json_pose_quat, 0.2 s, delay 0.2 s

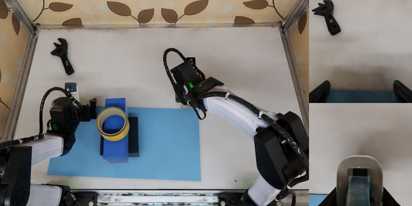R 380 -114 76, 49 -2 -87, 1 -100 3, 56. L 357 287 42, 81 0 -59, 0 -100 0, 93. Camera -2 -1 857, 40 1 -92, 0 -100 -1
{"right": {"position": [0.380, -0.114, 0.076], "rotation": [0.012, 0.967, 0.007, 0.256], "gripper": 0.056}, "left": {"position": [0.357, 0.287, 0.042], "rotation": [0.000, 0.891, -0.002, 0.454], "gripper": 0.093}}

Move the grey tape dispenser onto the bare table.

{"right": {"position": [0.434, -0.111, 0.076], "rotation": [-0.002, 0.969, 0.013, 0.247], "gripper": 0.014}}
